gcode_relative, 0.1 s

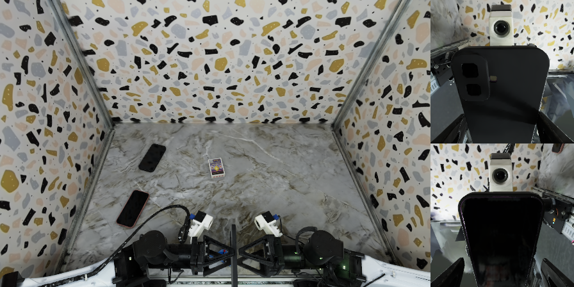R 37 -18 251, 1 100 -3, 0 -3 -100, 85. L 38 22 251, -2 -100 0, 0 0 100, 74. Camera -138 62 889, 65 -1 -76, 0 -100 1

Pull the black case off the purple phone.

T1 G91 G1 X1.5 Y-0.5 Z1.2 A-0.4 B0.2 C0.4 S85.4
T2 G91 G1 X1.5 Y-0.5 Z1.8 A-0.9 B0.2 C0.1 S49.6
